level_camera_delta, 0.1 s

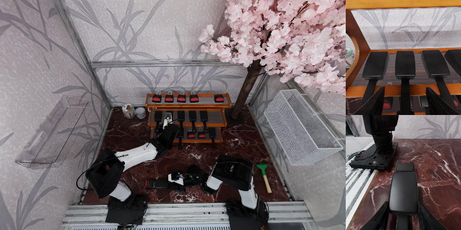R -35 872 221, -94 33 -5, -5 1 100, 46. L -33 710 511, 2 36 93, 100 2 -3, 63. Camera 905, -1 77 63, 100 1 0

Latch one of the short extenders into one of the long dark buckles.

R501502501500501499454 L500500500500500500499
